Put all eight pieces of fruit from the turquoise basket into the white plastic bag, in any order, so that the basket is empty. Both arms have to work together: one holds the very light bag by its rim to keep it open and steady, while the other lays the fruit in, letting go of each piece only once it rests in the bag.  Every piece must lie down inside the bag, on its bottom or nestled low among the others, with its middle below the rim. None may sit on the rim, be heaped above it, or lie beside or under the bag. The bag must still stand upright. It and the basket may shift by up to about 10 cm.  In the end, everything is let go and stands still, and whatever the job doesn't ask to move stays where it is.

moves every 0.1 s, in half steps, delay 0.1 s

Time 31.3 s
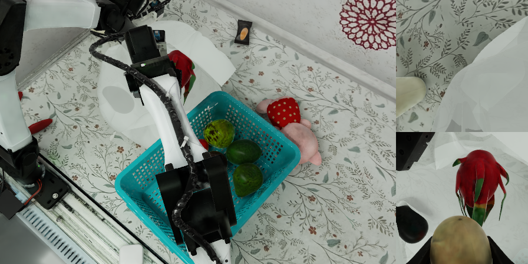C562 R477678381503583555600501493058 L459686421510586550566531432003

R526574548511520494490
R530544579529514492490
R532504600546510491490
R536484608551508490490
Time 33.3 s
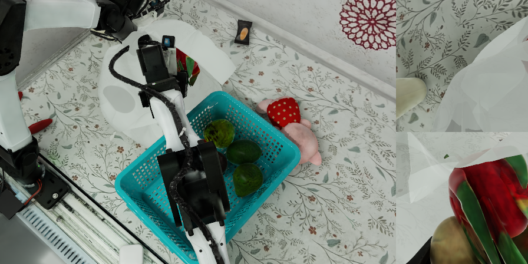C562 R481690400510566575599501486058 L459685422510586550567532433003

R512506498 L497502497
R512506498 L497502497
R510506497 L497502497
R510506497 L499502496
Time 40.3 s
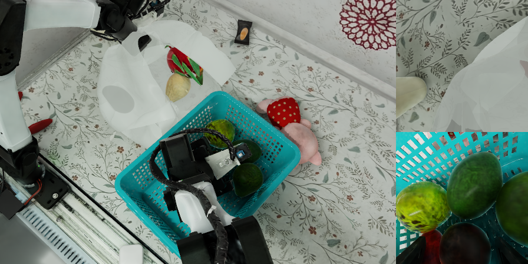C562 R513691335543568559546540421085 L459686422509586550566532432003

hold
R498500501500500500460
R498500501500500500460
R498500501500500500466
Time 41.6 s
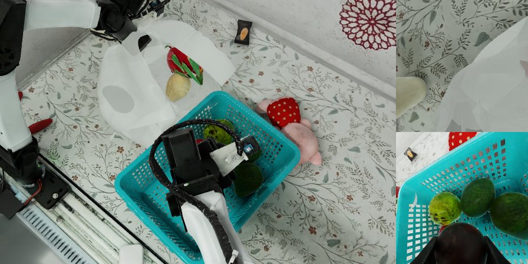C562 R515668332539564566552544427053 L459686422509586550566532432003

R446404538488446489490
R441446542486428483490
R430486554485416479490
R418492574490408478490
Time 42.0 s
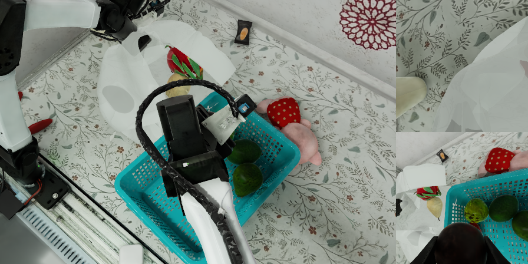C562 R507654341524564573572539442053 L459686422509586550566532432003

R398476606498406481490
R383460628506406485490
R378458632508404488490
R383466620507404487490
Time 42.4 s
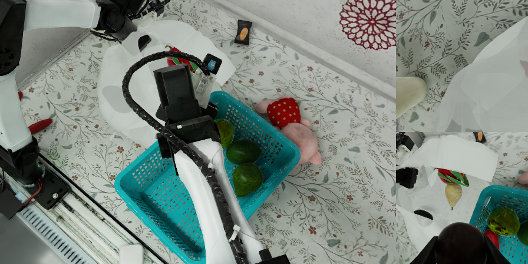C562 R493653358502565576591531471053 L459686422509586550566532432003

R395500603506414488490
R405530592503424487490
R423586573501442492490
R438622563499458496490
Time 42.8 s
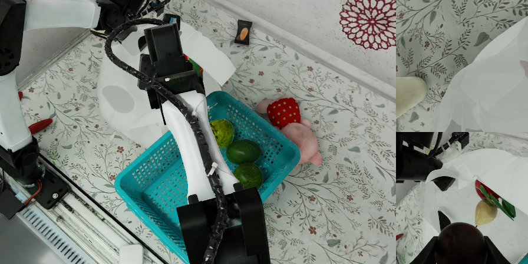C562 R477654378478564574597525507053 L459686422509586550566532432003

R452638546502468499490
R461628547507474502490
R468598544514478504490
R472580538515480506490
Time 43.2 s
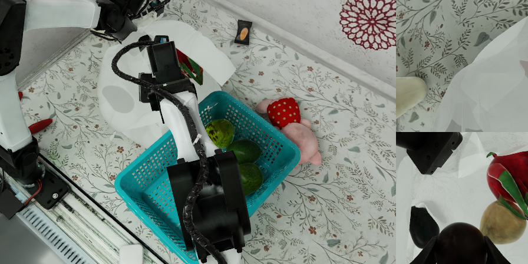C562 R472679385473569567596522517053 L459686422509586550566532432003

R477558532512484506490
R479544528512486506490
R482518519509488505490
R484496515511490507490
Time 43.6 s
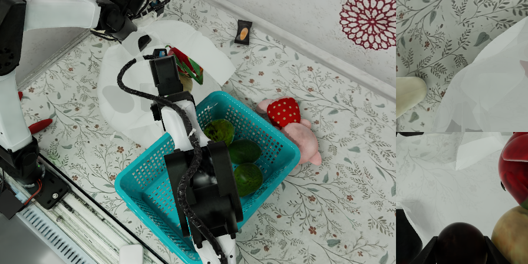C562 R470692389470568567595522521053 L459686422509586550566532432003

R488496510507490505490
R489496506505490503490
R489496506505492503490
R489496506504492505490
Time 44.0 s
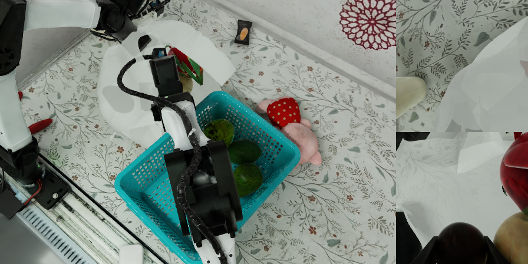C562 R469691390469566568595521523053 L459686422509586550567532432003

R491498505504492505490
R493496503503494503490
R493498501
R497498500
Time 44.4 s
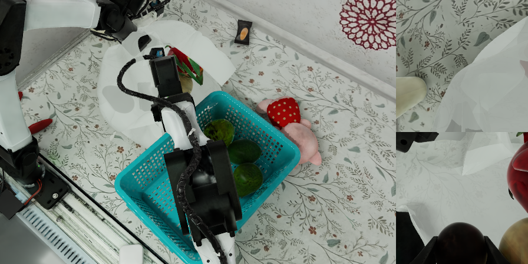C562 R467691390465565568594523527053 L459686422509586550567532432003

hold
hold
hold
R501498502500502500516
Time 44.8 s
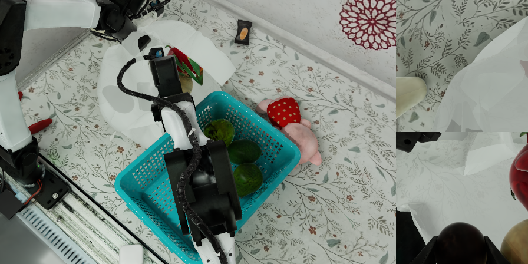C562 R467691390465565568594523527053 L459686422509586550567532432003

R501498502500502500516
R501498502500502500513
hold
hold
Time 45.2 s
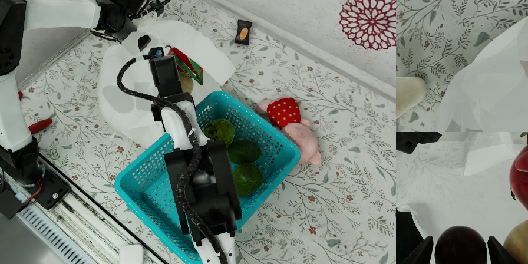C562 R467691390465565568593523527067 L459686422509586550567532432003

hold
R509464492500500497500
R516430485498498494500
R529376472498496491500
R539318466500496490500
R552276456504496489500
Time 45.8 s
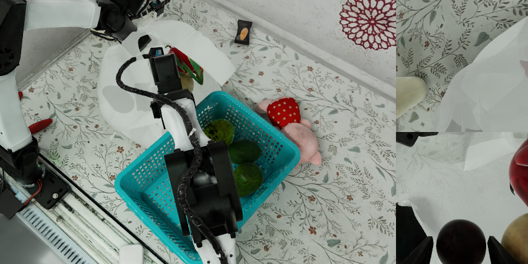C562 R469685387466569564594521527067 L459686422509586550567532432003

R560270447504494489500
R575326408496492480500
R587388376486488470500
R599466346474482452509
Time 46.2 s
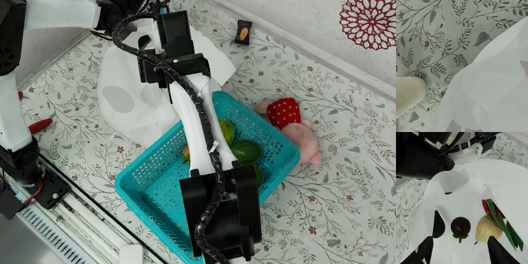C562 R477653383468565569594515530067 L459686422509586550567532432003

R606512332470478437509
R608546325469474430510
R612558324472474430506
R613554329477474434508
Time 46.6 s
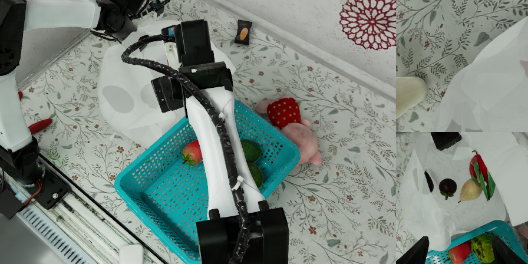C562 R490653361481580557592494538079 L459686422509586550567532432003

R617544336483474434505
R610534350487476439507
R603532357488476440505
R590528379488478448506
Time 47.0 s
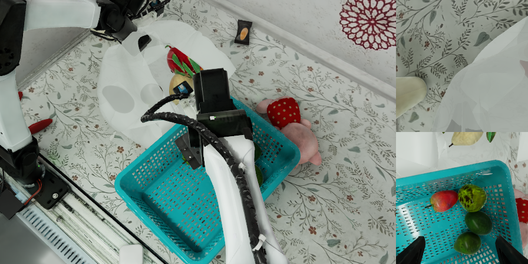C562 R508663333503588547580470552089 L459686422509586550567532432003

R579526395489480455500
R554512433493486469500
R534504462496492480500
R518498481498496488500
